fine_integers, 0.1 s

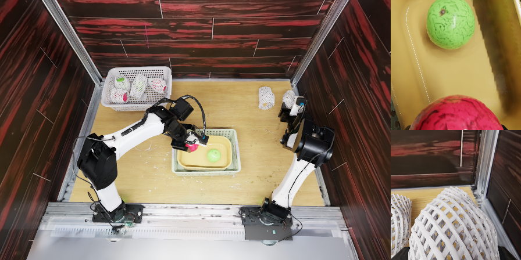R 503 -481 89, 98 -15 -15, -15 -99 2, 66. L 270 8 123, -1 -39 -92, -94 31 -12, 58. Camera -102 -33 916, 49 2 -87, 2 -100 -2
50293,-48087,8917,22947,-1582,19714,6604,26992,814,12337,16568,-23326,4660,5833

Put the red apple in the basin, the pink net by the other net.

50342,-48087,6163,23509,-1973,19066,6181,26992,814,12337,16568,-23326,4660,5454
